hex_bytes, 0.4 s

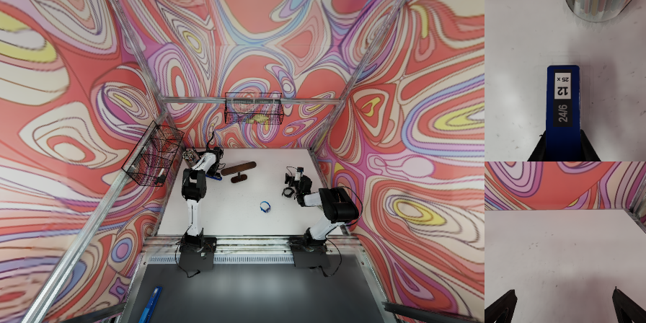R 365 812 524, 1 34 94, 100 1 -2, 93. L -229 831 541, -33 94 7, 31 4 95, 24. Camera 896, 0 78 62, 100 0 0

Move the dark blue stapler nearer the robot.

80080080080080080000084854F8188E181359BFFF
